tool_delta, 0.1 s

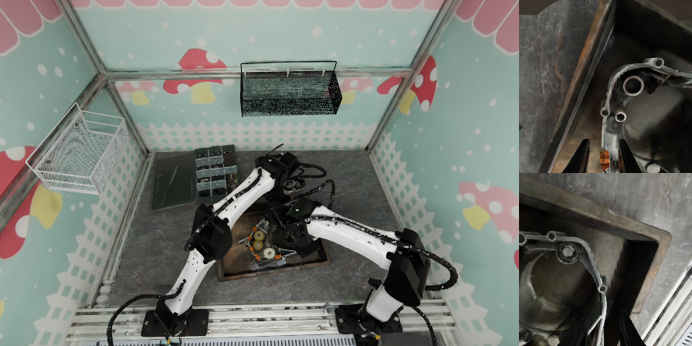R 156 757 289, 22 97 10, 45 -2 -89, 26. L 77 756 444, 14 99 8, 52 0 -85, 24. Camera 886, 1 79 62, 100 -1 0

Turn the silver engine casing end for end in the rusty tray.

R494499518501500500499 L495500521500500497495
